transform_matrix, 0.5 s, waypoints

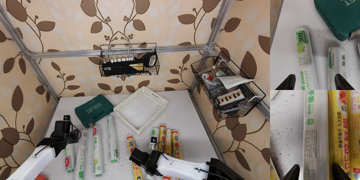R 203 -151 55, 48 -17 -86, -27 -96 4, 55. L 341 315 125, 59 22 -78, 12 -98 -18, 65. Camera -55 -57 869, 70 -3 -72, -7 -100 -2
right matrix: 0.837 -0.271 0.475 0.203 -0.216 -0.962 -0.168 -0.151 0.502 0.038 -0.864 0.055; gripper: 0.055
left matrix: 0.797 0.125 0.591 0.341 -0.009 -0.976 0.219 0.315 0.603 -0.180 -0.777 0.125; gripper: 0.065

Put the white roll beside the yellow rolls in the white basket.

right matrix: 0.841 -0.254 0.478 0.208 -0.214 -0.967 -0.137 -0.139 0.497 0.013 -0.868 0.018
left matrix: 0.776 0.348 0.526 0.308 0.288 -0.938 0.194 0.343 0.561 0.001 -0.828 0.118
